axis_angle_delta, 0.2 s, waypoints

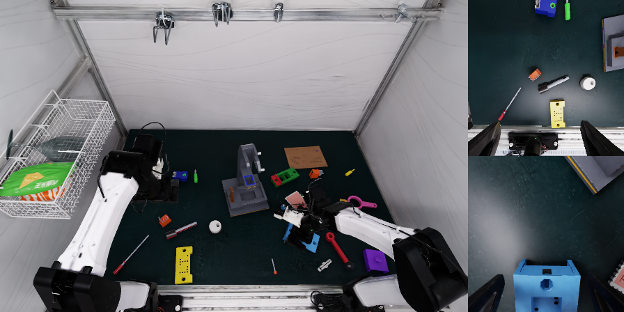R 232 -161 34, 17 37 -91, 90 -43 -1, 93. L 259 274 226, 24 0 -97, 1 -100 0, 94. Camera -121 56 877, 64 -1 -77, -1 -100 1

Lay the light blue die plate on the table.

right position: 0.3 0.1 -0.6; rotation: -0.40 -0.29 -0.87 1.3
left position: 0.0 0.0 0.0
